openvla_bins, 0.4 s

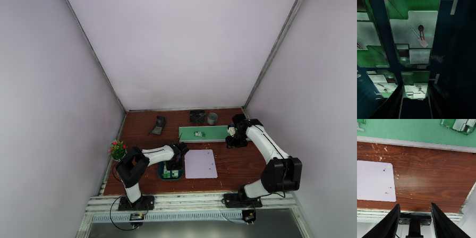R 345 175 816, 2 61 79, 99 -9 5, 55. L -23 335 866, 3 68 73, 100 -3 -1, 43. Camera 898, -3 -64 -77

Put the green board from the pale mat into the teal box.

128 128 128 128 128 128 167 128 128 128 128 128 128 169
